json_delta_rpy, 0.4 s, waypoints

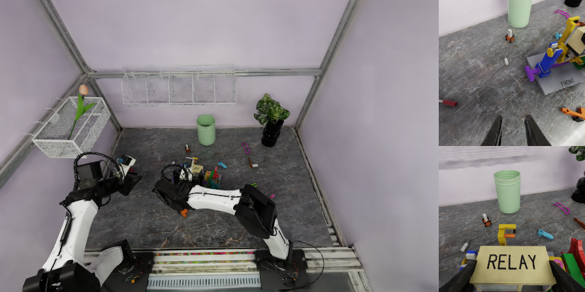R 323 54 174, 93 -19 -32, -21 -98 -4, 80. L 287 284 186, 67 -43 -61, -54 -84 -1, 23. Camera -117 -55 878, 63 -1 -77, -2 -100 0

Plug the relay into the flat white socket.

{"right": {"position": {"x": 8.4, "y": -5.6, "z": -8.5}, "rotation": {"roll": -1.8, "pitch": -2.5, "yaw": -2.1}, "grip": 0.42}, "left": {"position": {"x": 0.1, "y": 0.1, "z": 0.1}, "rotation": {"roll": 0.1, "pitch": -0.1, "yaw": 0.0}}}
